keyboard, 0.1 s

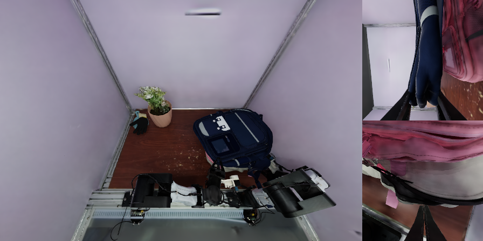R 490 715 188, -26 82 51, 92 5 39, 0. L 190 583 203, 35 -2 93, -2 100 3, 35. Camera 790, -1 77 64, 100 1 0

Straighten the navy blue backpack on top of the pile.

L> r2 l1 x35
